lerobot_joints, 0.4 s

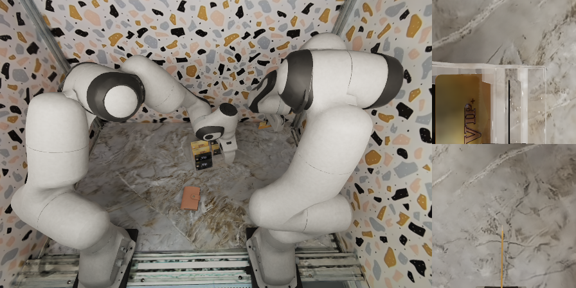R joints -4 11 -2 -135 2 151 -67, 523 -360 174, 7 0 -100, 96 25 7, 1. L joints -25 32 -22 -118 34 146 46, 406 -129 102, 12 4 -99, -95 -27 -13, 1. Camera -208 -72 868, 65 -3 -76, -2 -100 2
{"right_j1.pos": -4.0, "right_j2.pos": 10.8, "right_j3.pos": -2.0, "right_j4.pos": -135.3, "right_j5.pos": 1.6, "right_j6.pos": 150.6, "right_j7.pos": -67.2, "right_grip.pos": 1, "left_j1.pos": -24.9, "left_j2.pos": 32.0, "left_j3.pos": -22.3, "left_j4.pos": -117.9, "left_j5.pos": 34.3, "left_j6.pos": 146.4, "left_j7.pos": 46.2, "left_grip.pos": 1}

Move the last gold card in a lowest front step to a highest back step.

{"right_j1.pos": -4.0, "right_j2.pos": 10.8, "right_j3.pos": -2.0, "right_j4.pos": -135.3, "right_j5.pos": 1.6, "right_j6.pos": 150.5, "right_j7.pos": -67.2, "right_grip.pos": 0, "left_j1.pos": -25.2, "left_j2.pos": 31.9, "left_j3.pos": -22.2, "left_j4.pos": -117.2, "left_j5.pos": 34.7, "left_j6.pos": 146.4, "left_j7.pos": 46.1, "left_grip.pos": 0}
